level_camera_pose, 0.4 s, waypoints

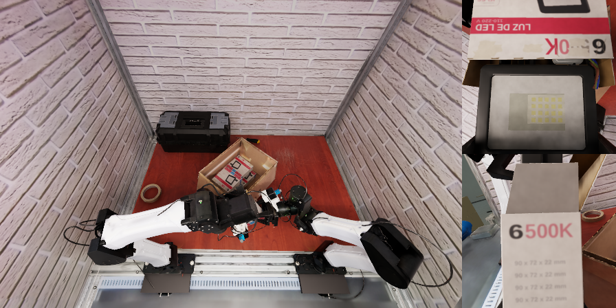R 90 697 271, -99 7 -12, -10 25 96, 38. L 10 594 287, 20 69 69, -84 48 -24, 90. Camera 893, 1 78 63, 100 -2 0
R522674318401507488490525596038 L502649322520569569416548476090

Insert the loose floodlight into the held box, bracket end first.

R523674318401507488490525596035 L507655321521569569416549476049
